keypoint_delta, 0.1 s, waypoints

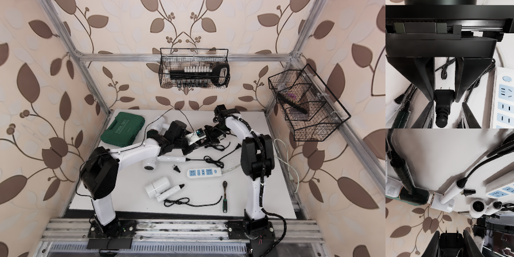R 36 736 502, -69 71 -10, 34 21 -92, 27. L 13 726 486, 66 65 38, 34 20 -92, 33. Camera 878, -1 78 63, 100 1 0

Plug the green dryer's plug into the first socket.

R500501500504502490496497510 L501497501501495507504496498
